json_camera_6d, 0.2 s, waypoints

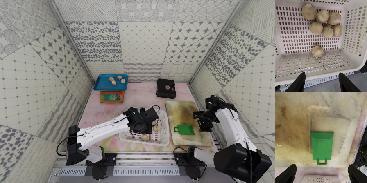R 428 233 657, 0 64 77, -1 77 -64, 90. L 43 246 599, 22 52 82, 97 -3 -24, 60. Camera 799, 0 -63 -77
{"right": {"position": [0.428, 0.233, 0.657], "rotation": [1.000, 0.012, -0.004, -0.012, 0.771, -0.637], "gripper": 0.090}, "left": {"position": [0.043, 0.246, 0.599], "rotation": [0.095, -0.852, 0.515, 0.971, -0.034, -0.236], "gripper": 0.060}}

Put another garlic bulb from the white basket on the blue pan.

{"right": {"position": [0.427, 0.233, 0.657], "rotation": [1.000, 0.006, 0.000, -0.005, 0.767, -0.641], "gripper": 0.090}, "left": {"position": [0.043, 0.297, 0.632], "rotation": [0.114, -0.813, 0.571, 0.983, 0.011, -0.181], "gripper": 0.061}}
